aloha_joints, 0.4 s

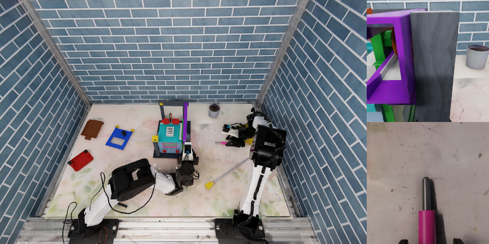R joints -16 129 94 -59 -38 -98, 419 -324 28, 13 61 -78, 98 -19 1, 39. L joints -66 136 69 67 -63 0, 347 -98 101, 100 -4 0, -4 -100 0, 18. Camera -120 -86 875, 63 1 -78, 0 -100 -2
[-1.149, 2.372, 1.207, 1.165, -1.105, -0.002, 0.18, -0.282, 2.248, 1.639, -1.032, -0.668, -1.714, 0.41]

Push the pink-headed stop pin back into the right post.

[-1.149, 2.371, 1.207, 1.161, -1.105, -0.004, 0.00, -0.267, 2.261, 1.602, -0.979, -0.675, -1.691, 0.42]
